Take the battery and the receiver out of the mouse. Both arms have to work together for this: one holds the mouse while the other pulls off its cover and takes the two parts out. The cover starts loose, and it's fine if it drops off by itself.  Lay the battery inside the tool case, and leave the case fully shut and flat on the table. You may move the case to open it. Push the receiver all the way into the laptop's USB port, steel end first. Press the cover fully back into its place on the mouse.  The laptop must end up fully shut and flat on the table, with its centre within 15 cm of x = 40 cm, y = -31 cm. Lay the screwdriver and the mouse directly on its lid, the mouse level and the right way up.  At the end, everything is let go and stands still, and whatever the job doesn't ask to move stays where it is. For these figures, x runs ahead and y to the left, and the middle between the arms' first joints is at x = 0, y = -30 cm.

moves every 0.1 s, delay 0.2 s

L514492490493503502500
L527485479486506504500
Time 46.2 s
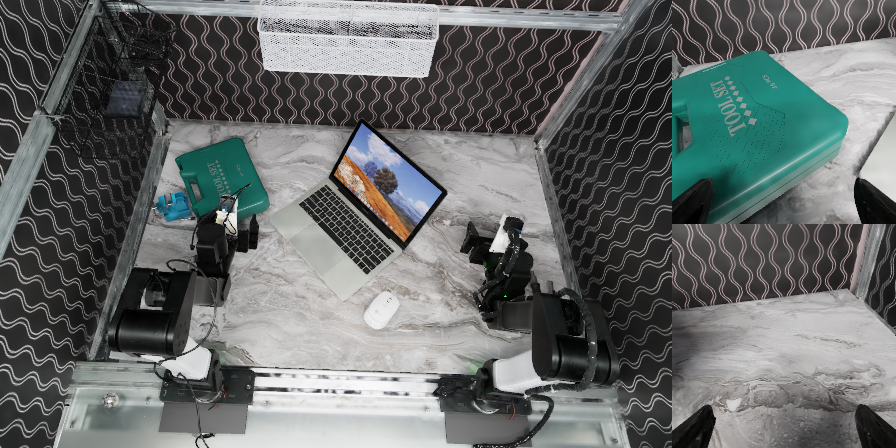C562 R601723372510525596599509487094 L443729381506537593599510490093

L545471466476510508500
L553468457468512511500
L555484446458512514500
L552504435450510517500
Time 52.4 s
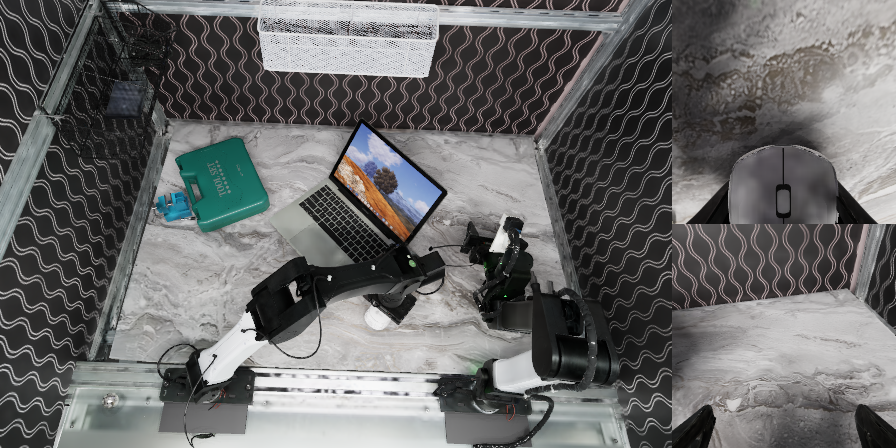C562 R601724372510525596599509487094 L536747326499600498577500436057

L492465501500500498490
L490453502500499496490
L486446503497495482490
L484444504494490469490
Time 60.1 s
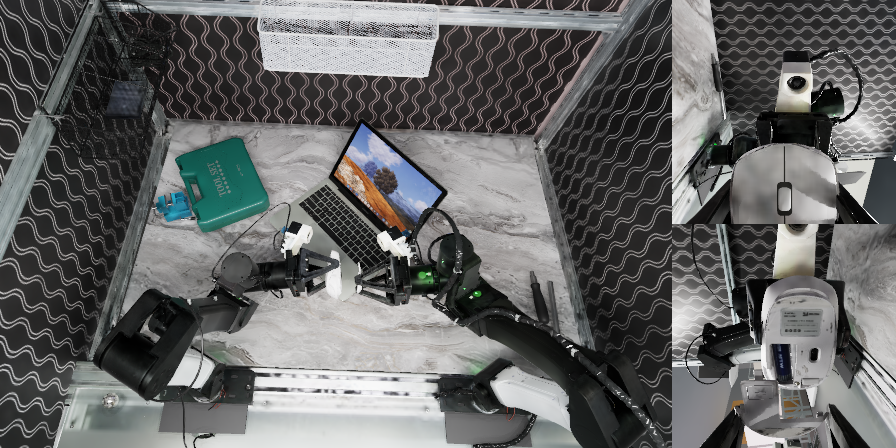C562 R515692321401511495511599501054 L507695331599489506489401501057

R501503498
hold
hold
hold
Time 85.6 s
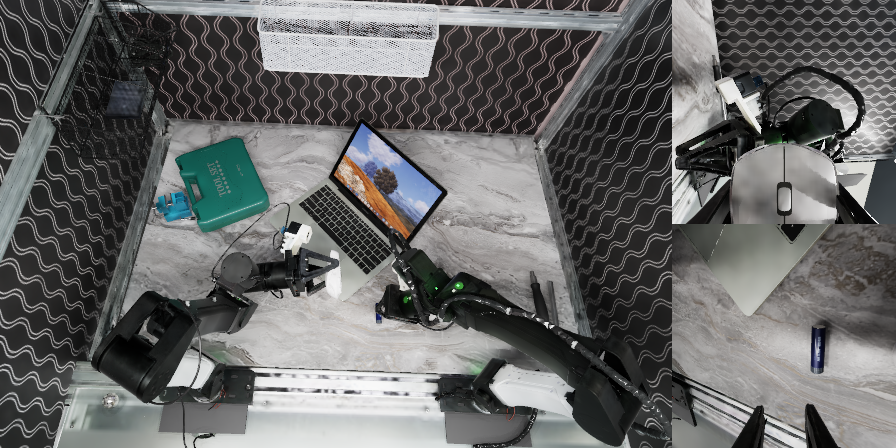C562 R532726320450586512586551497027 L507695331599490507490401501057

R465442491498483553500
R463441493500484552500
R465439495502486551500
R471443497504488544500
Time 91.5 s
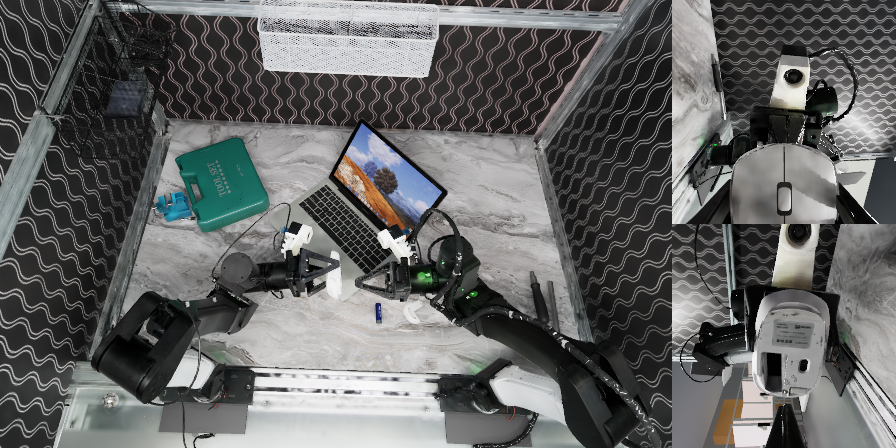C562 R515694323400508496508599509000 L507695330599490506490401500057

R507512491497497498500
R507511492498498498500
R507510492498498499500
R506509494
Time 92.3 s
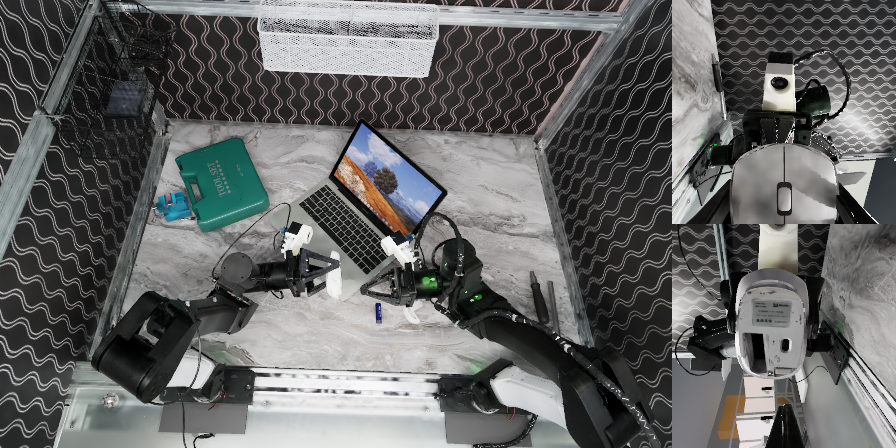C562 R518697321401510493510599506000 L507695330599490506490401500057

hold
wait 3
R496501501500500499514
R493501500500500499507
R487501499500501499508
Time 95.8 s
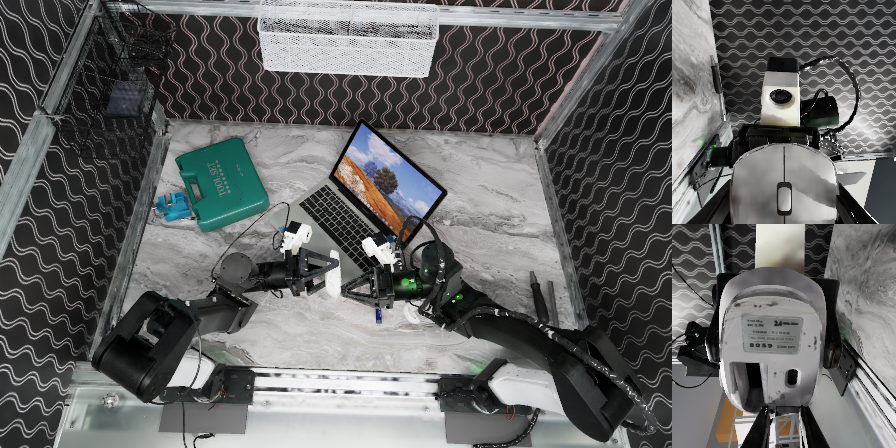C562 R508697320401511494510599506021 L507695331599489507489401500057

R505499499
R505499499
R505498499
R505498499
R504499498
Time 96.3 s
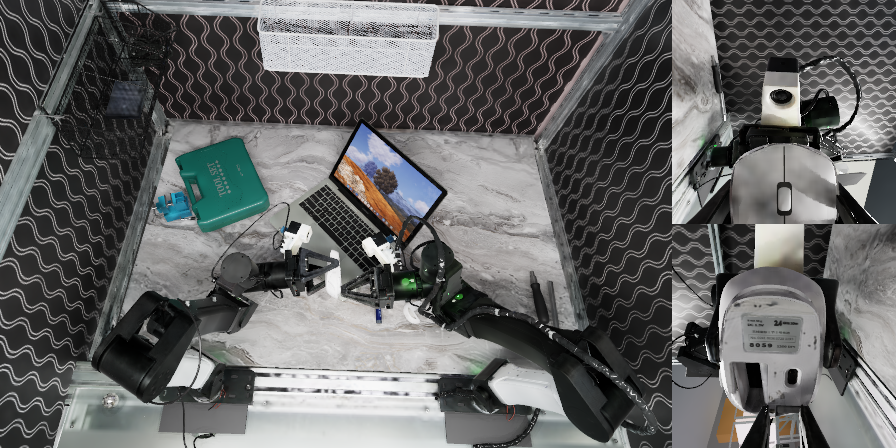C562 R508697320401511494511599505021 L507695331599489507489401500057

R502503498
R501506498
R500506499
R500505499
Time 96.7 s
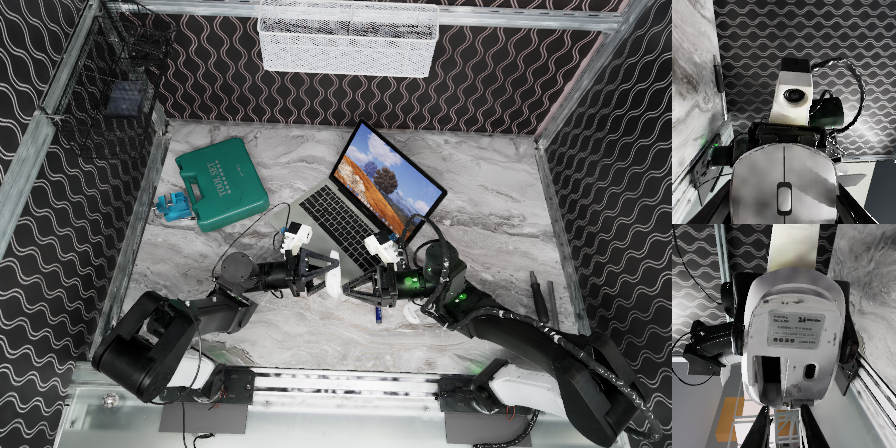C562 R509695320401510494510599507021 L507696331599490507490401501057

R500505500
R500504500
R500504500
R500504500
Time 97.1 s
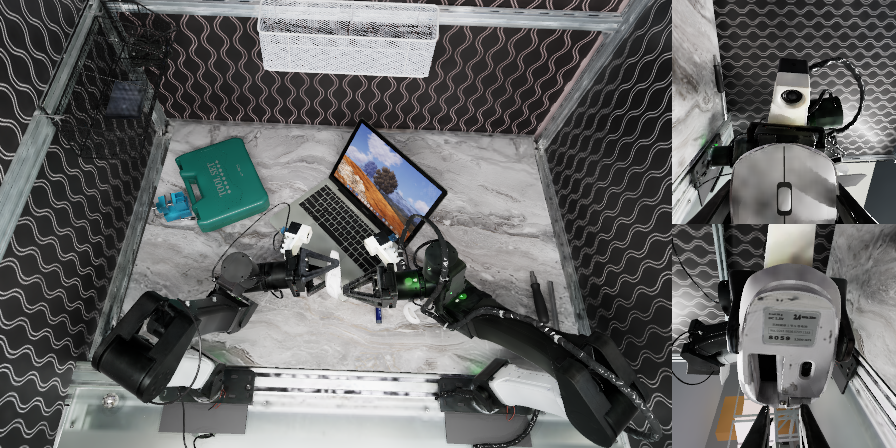C562 R509696320401511494510599507021 L507696331599490507490401501057

R500503500
R500503500
R500502499
R500502499
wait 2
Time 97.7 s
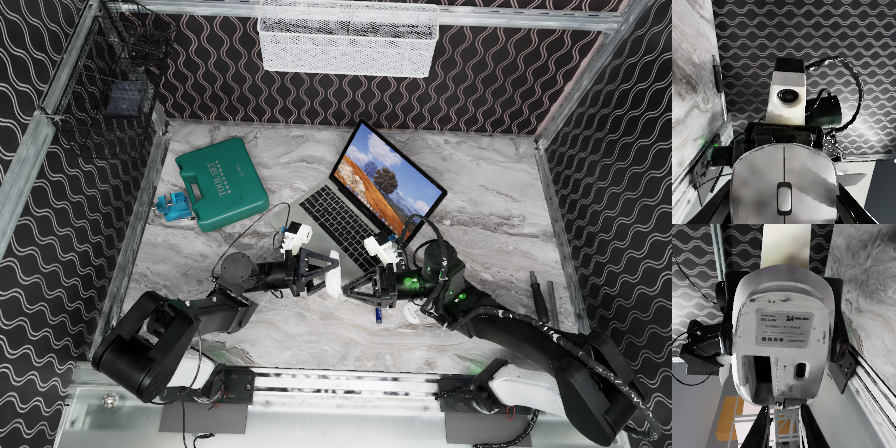C562 R509696320401511494511599506021 L507695331599490507490401501057

hold
hold
hold
hold
hold
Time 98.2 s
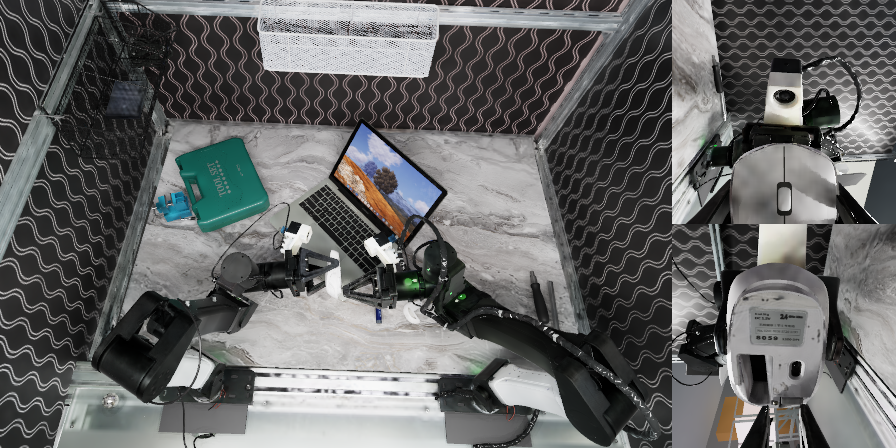C562 R509697320401511494511599506021 L507695331599490507490401500057

R500501501
R500502500
R499503500
R499503500
R499502501
hold
R499498502
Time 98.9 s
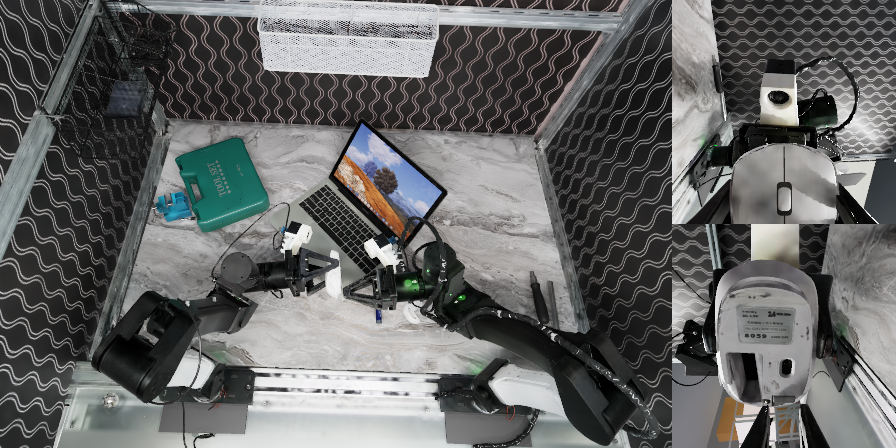C562 R509698319401512493511599505021 L507695331599490507490401500057

R499498502
R499498502
R499498502
R499499501
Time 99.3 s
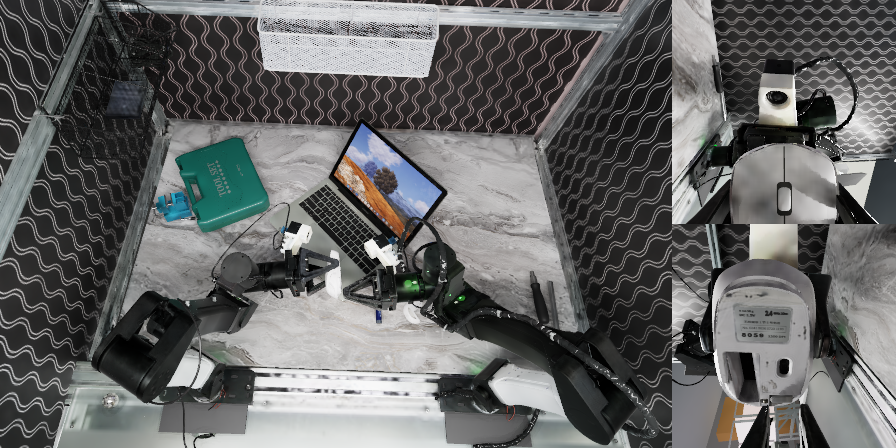C562 R509698319401512493511599505021 L507695331599490507490401500057

hold
hold
hold
hold
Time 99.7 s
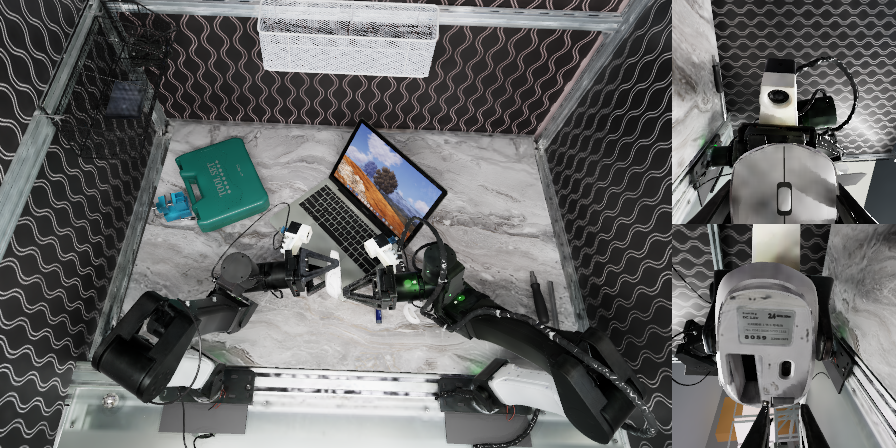C562 R509698320401511494511599506021 L507695331599490507490401500057

R499499500
R499498500
R499498500
R498497500
R498497501
R499497501
R499497501
R499497501
R499497501
R499497501
R499497501
R499497501
hold
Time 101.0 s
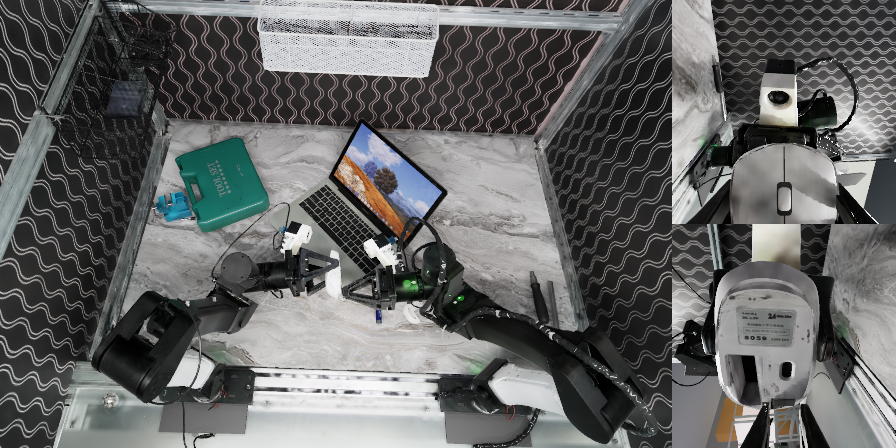C562 R509698320401511494511599506021 L507695331599490507490401500057

hold
hold
hold
hold
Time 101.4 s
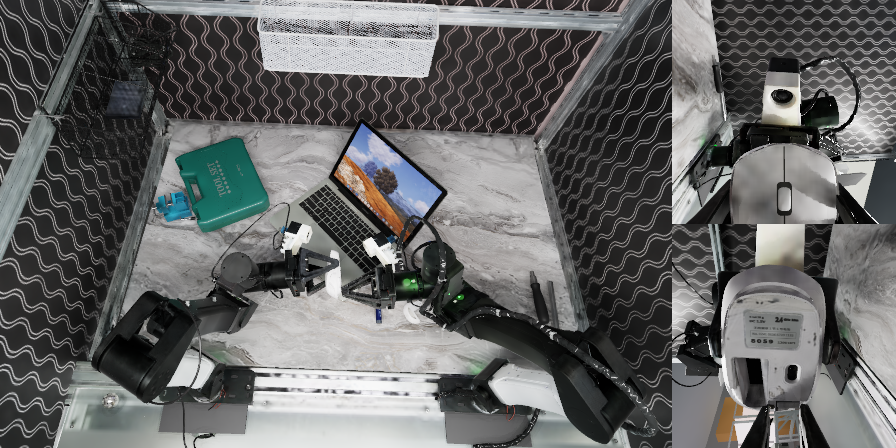C562 R509698320401511494511599506021 L507695331599490507490401500057

hold
R499500500
R498500499
R497501499
R497501500
R496501500
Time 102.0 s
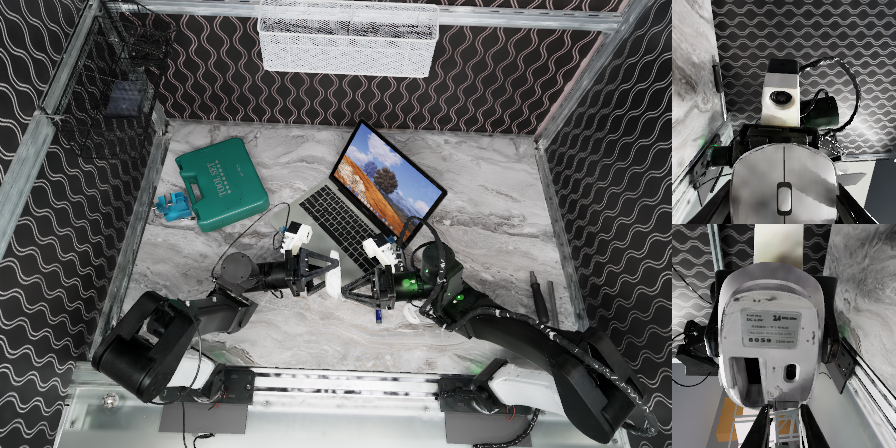C562 R508698320401511494511599506021 L507695331599490507490401500057

R496500501
R497499501
R498498502
R499497502
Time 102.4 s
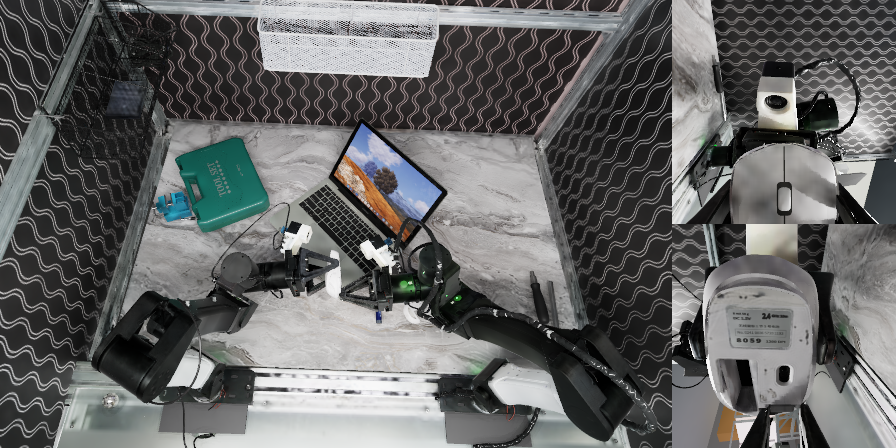C562 R507699319401512493512599504021 L507695331599490507490401500057

R499497501502500502500
R499497501
R500498501
hold
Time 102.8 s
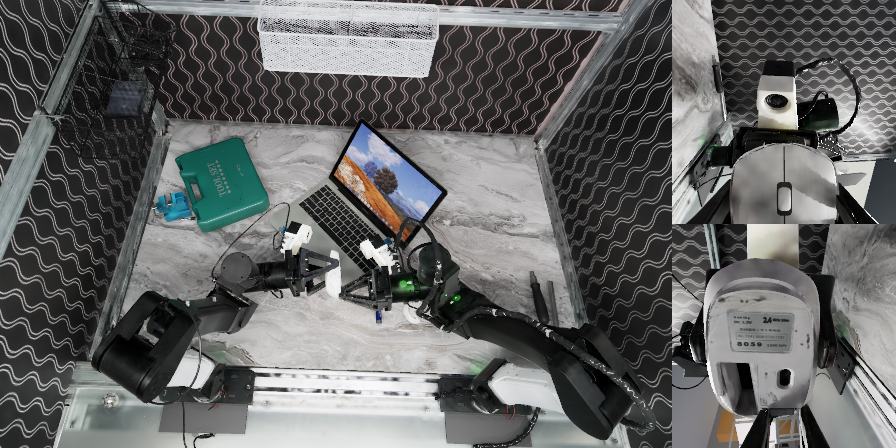C562 R507699319401512494511599505021 L507695331599490507490401500057

hold
hold
hold
hold
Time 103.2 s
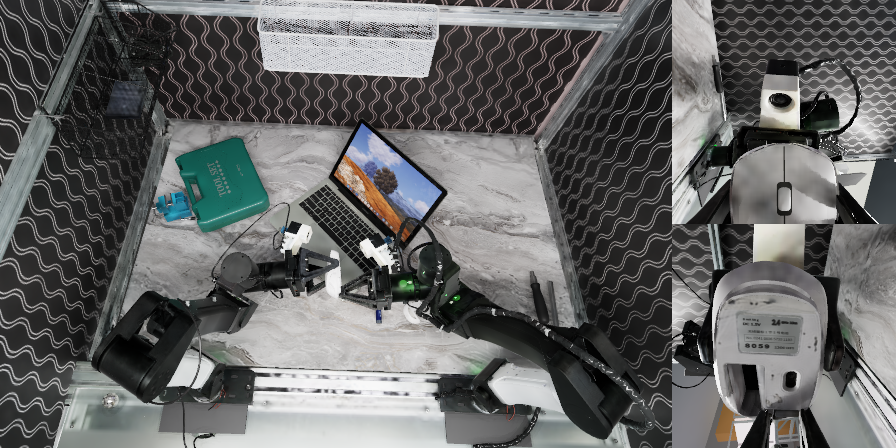C562 R507698320401511494510599506021 L507695331599490507490401500057

R500501500500500500495
R500501500500500500495
R500501500500500500491
R500500500500500500492
R500500500500500500493
R500500500500500500494
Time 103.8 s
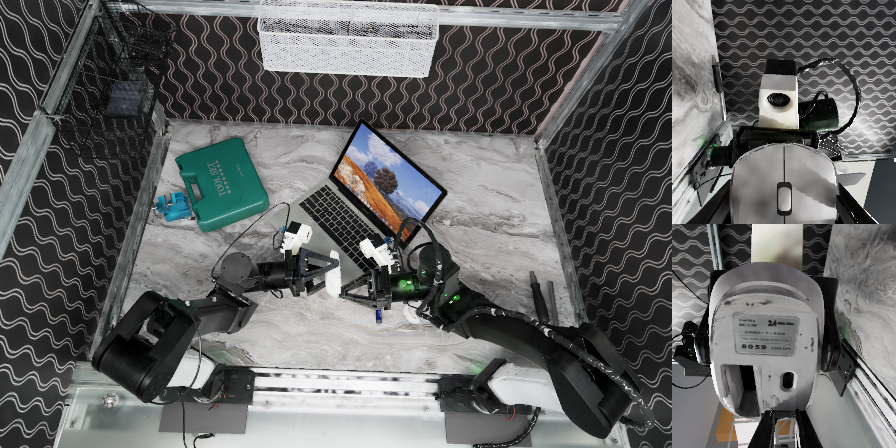C562 R507698320401511494511599506014 L507695331599490507489401501057

R500500500500500500495
R500500499500500500495
R502499500500500500505
R505499500
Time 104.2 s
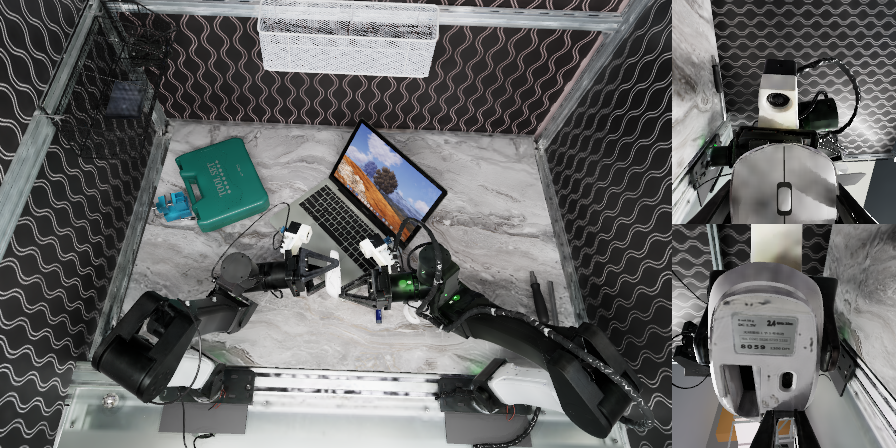C562 R507698320401511494511599506013 L507695331599489507489401501057

R508499500
R510499499
R513498499
R514498499
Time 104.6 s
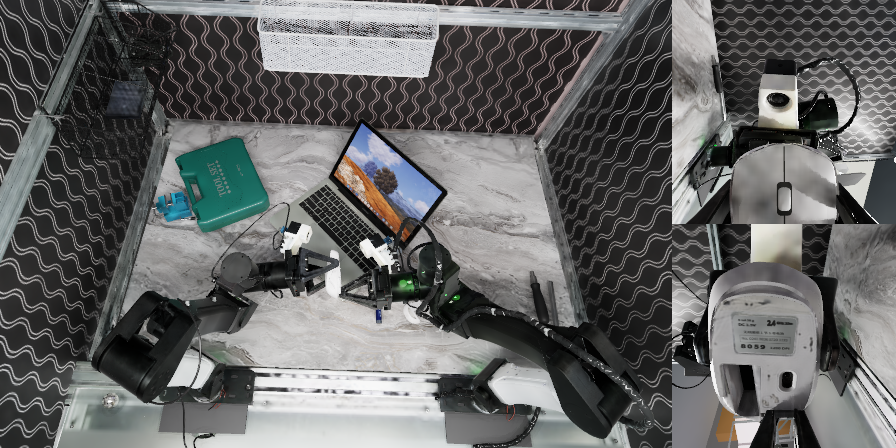C562 R507698320401511494511599506013 L507695331599489507489401501057

R520498498
R525499498
R526499498
R523502495
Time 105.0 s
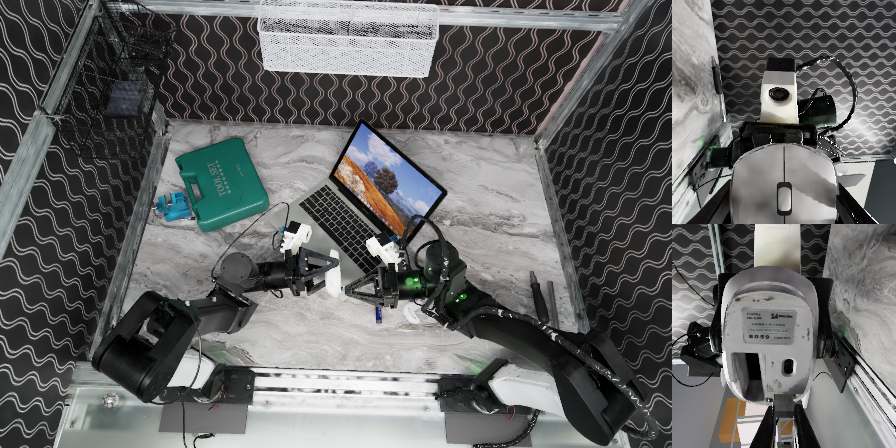C562 R511697321401511495510599505013 L507695331599489508489401501057

R515508491499496498500
R509511490498496497500
R505511490498496498500
R504510491498497498500
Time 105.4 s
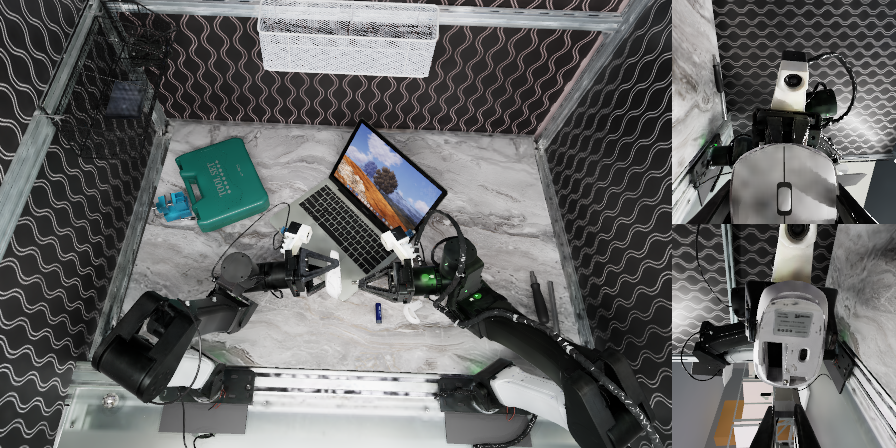C562 R517694322400509496509599508013 L507696331599490507490401501057

R504509492498498498500
R504508493498498498500
R503507494
R502504497
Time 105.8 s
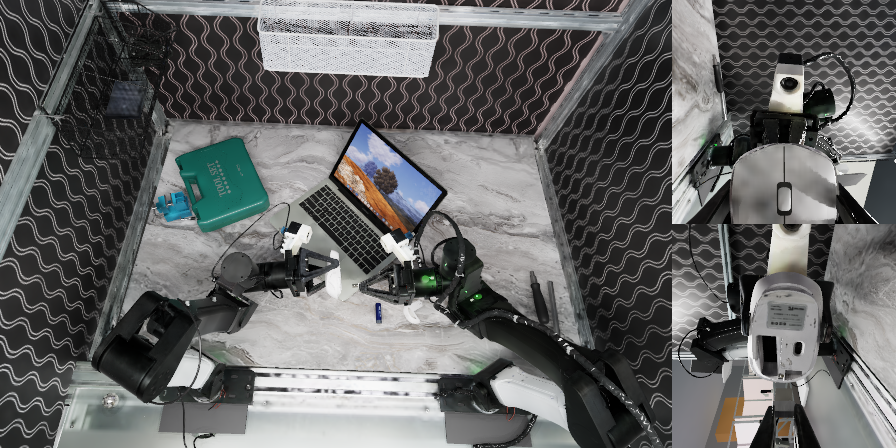C562 R517695321401510495509599507013 L507696331599490507490401501057

R501502498
hold
hold
hold
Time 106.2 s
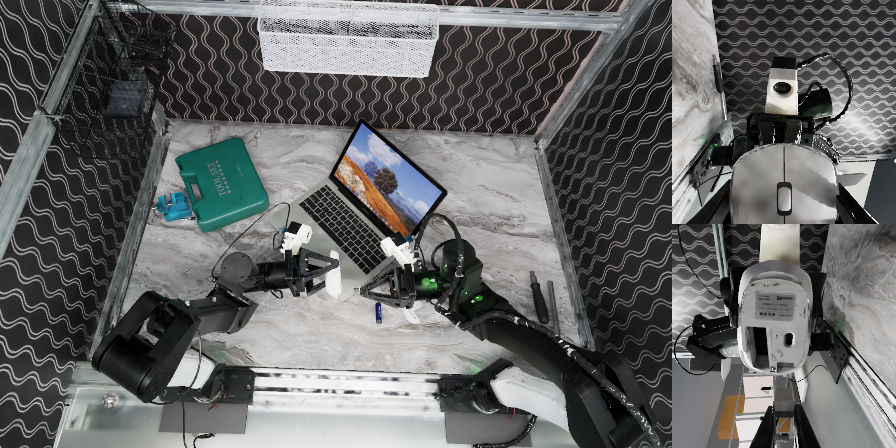C562 R518697320401511493511599506013 L507696331599490507490401501057

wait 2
R509508508508501493500
R517517516516501486500
R528526526527502477500
R534532529534500470500
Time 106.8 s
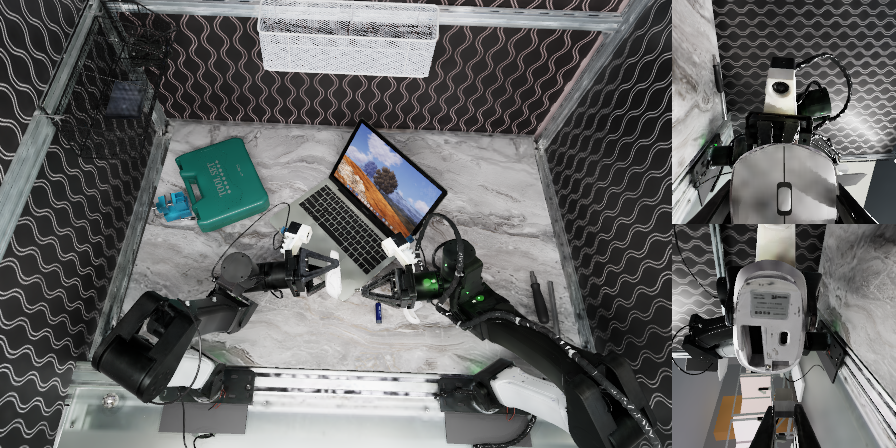C562 R519699321401514495514599508013 L507696331599490507490401501057

R539547529537501463500
R542560528537501459500
R543567526538501457500
R543566530539501457500
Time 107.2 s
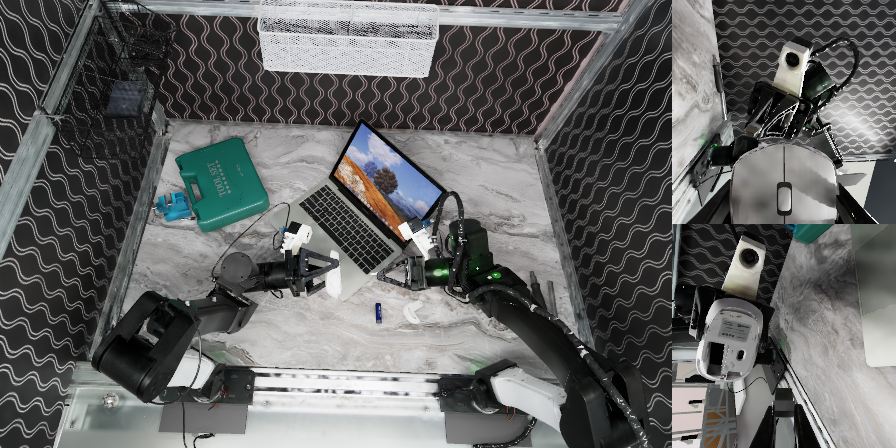C562 R529705331408538508539584538013 L507696331599490507490401501057

R542566533541502457500
R543567536541503457500
R536557536538503463500
R528546536534503470500
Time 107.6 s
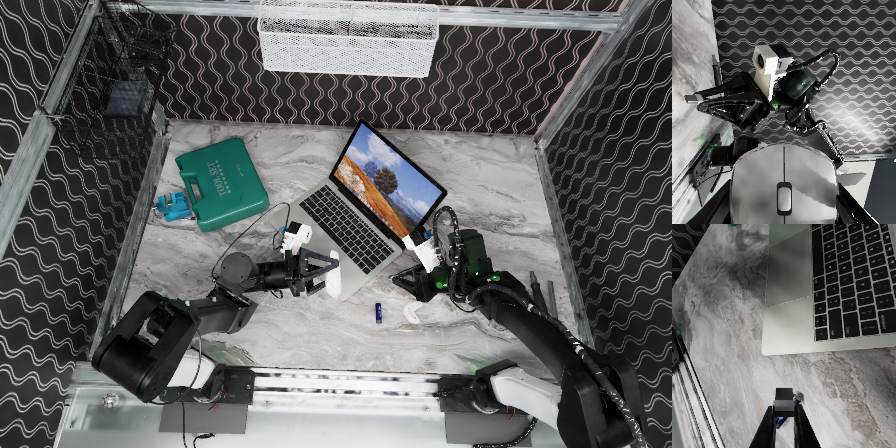C562 R541725337430566527566545560013 L507695331599490507490401501057

R516531531525502482500
R508521526518502490500
R501510522513502496500
R499506517510501499500
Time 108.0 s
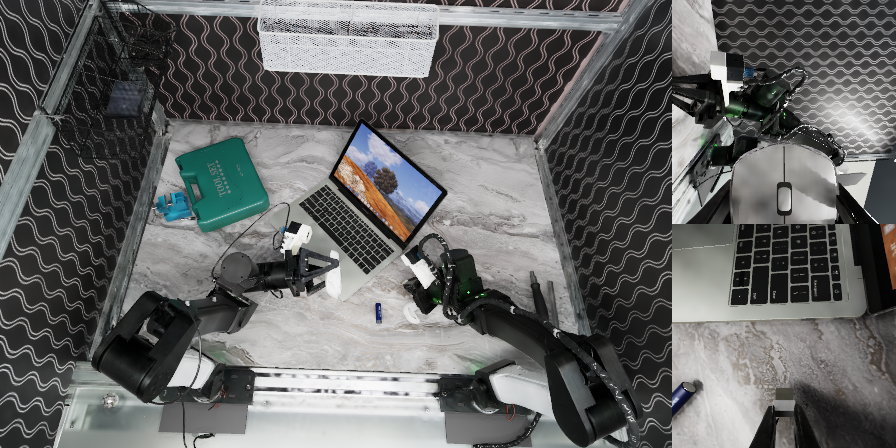C562 R550743341451575544574510566013 L507695331599490507490401501057

R498501513507501500500
R498499509505501500500
R499499506503501500500
R500501505
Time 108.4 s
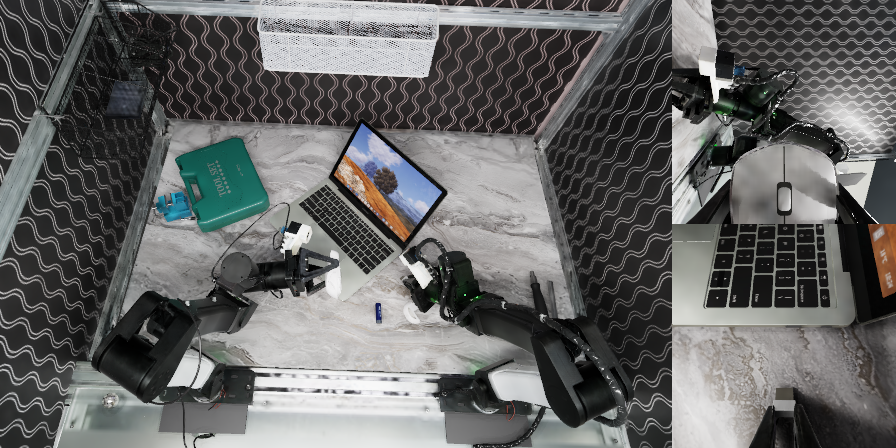C562 R550745345452573549574503567013 L507695331599490507490401501057

R500502503501502499516
R500502502501501499516
R500502502500502499511
hold
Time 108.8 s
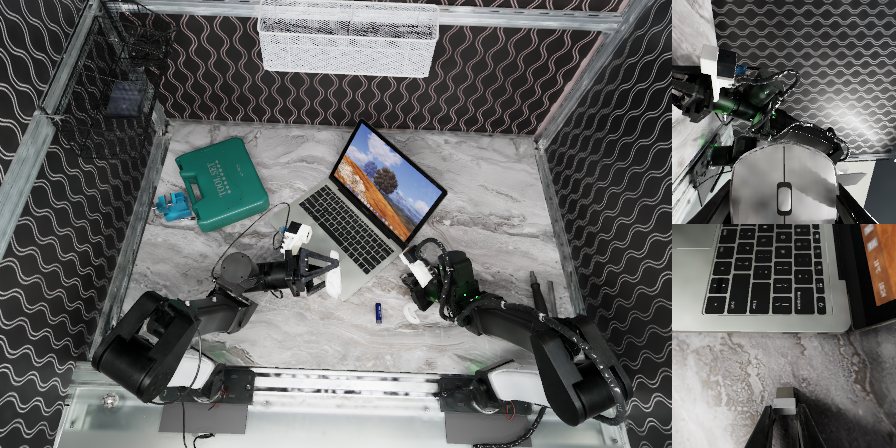C562 R550745346452572551574502567022 L507695331599490507490401501057

hold
hold
hold
hold
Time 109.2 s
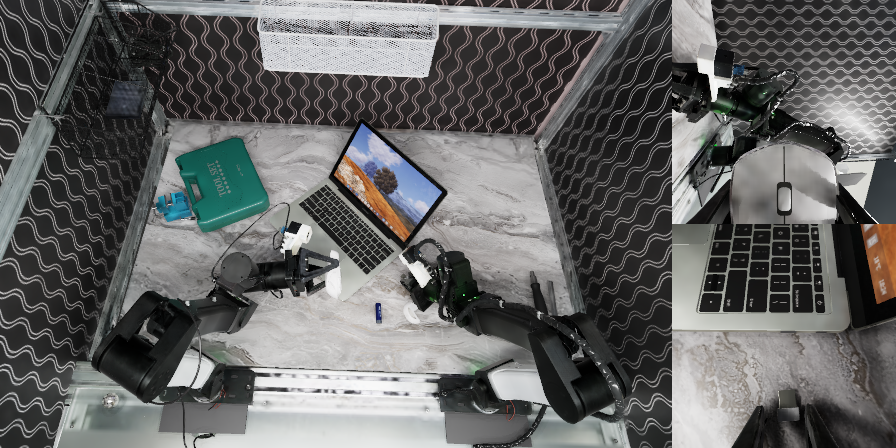C562 R551745346454572552575501567028 L507695331599490507490401501057

hold
hold
hold
hold
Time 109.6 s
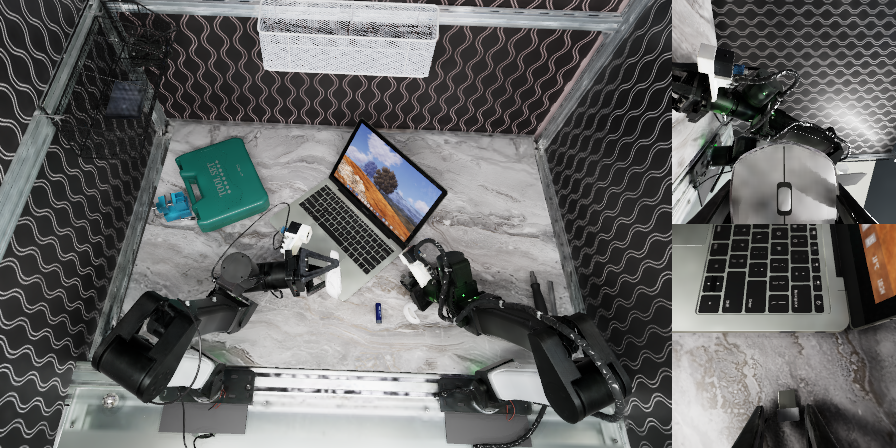C562 R550745346454572552575501566028 L507695331599490507490401501057

R500487501
R500474500
R502469498495509501500
R504471495489518502500
R509488487479528502500
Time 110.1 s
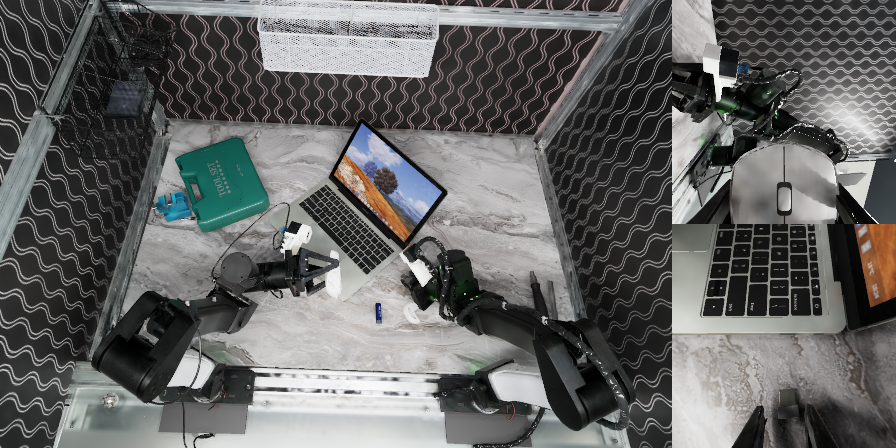C562 R550742346454572552576501565028 L507695331599490507490401501057

R515502482472536502500
R519506480470541502500
R520505481470543502500
R520503482471545501500
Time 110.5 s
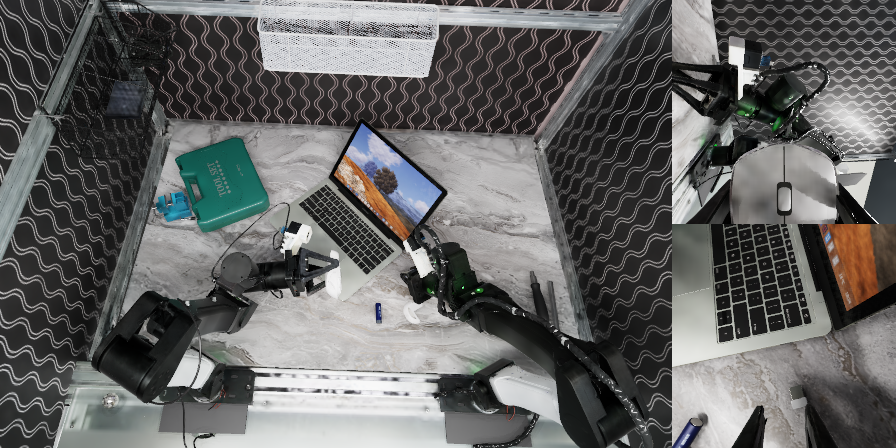C562 R550735345462577551588514546028 L507695331599490507490401501057

R520504481470545501500
R520505479470545501500
R521504478470545501500
R520503477470544501505
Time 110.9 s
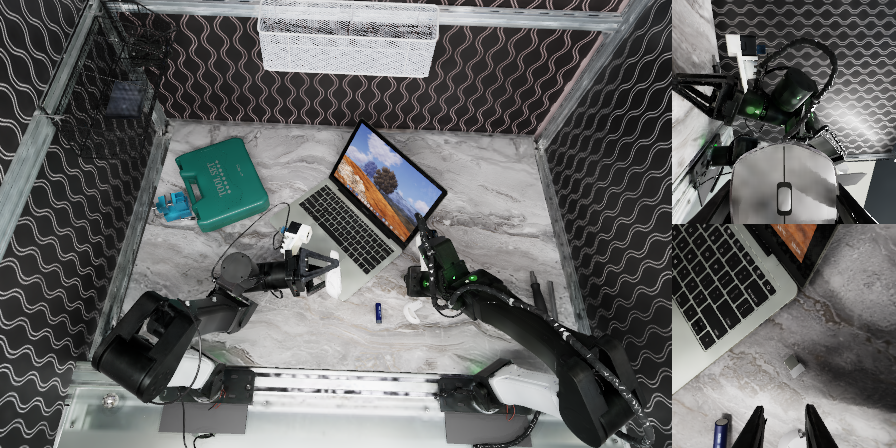C562 R552735341476588541597525503028 L507695331599490507490401501057

R519502476470544500505
R518501474469544501500
R518501473469544502500
R517500473470541502500
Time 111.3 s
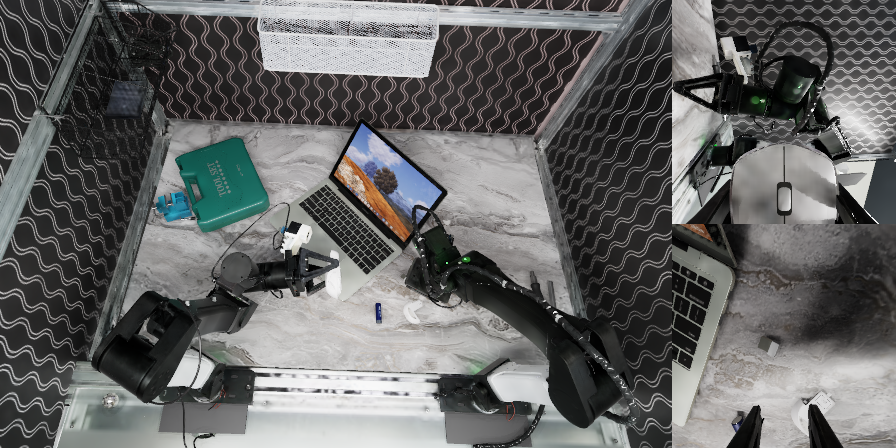C562 R555735338486596524588523458032 L507695331599490507490401501057

R515499473471538502500
R512498475475531501500
R510498477479525501500
R507498480485516500500
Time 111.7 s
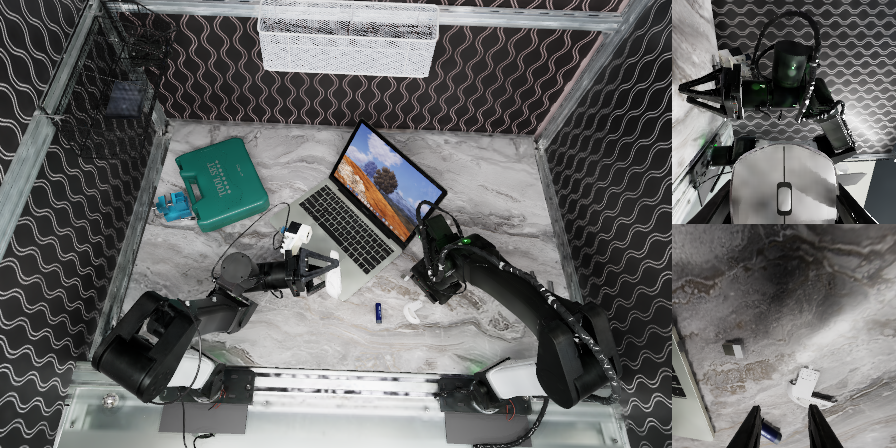C562 R558735334487599506563513423032 L507695331599490507490401501057

R506498484489510500500
R506497487492505499500
R506497489493503499500
R506497490494502498500
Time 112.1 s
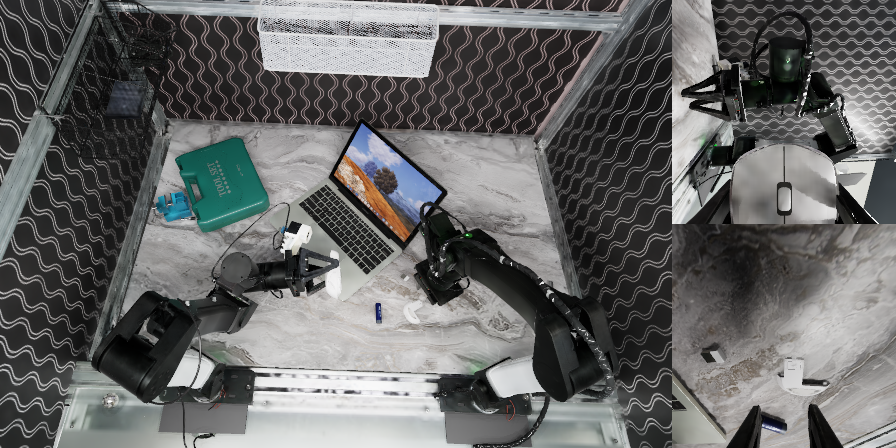C562 R558735331486599498550506413032 L507695331599490507490401501057

R506497491494502498500
R506498492495501498500
R505500493496501499500
R503500495
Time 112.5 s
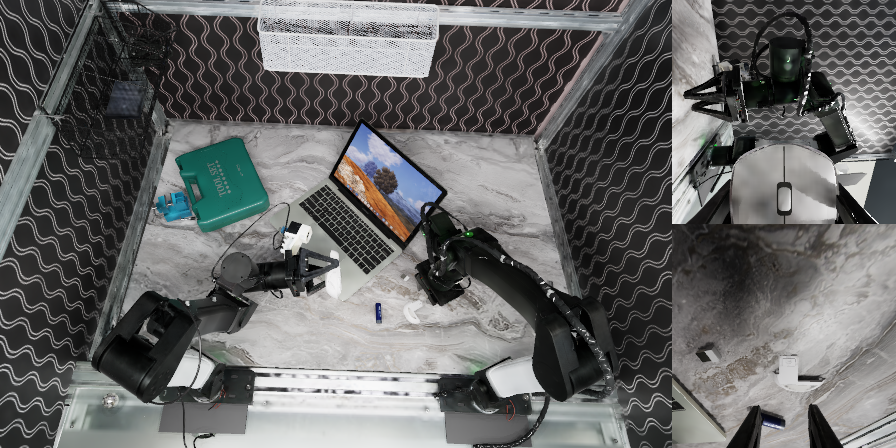C562 R559734330486599496548503412032 L507695331599490507490401501057

R501500497
hold
hold
hold
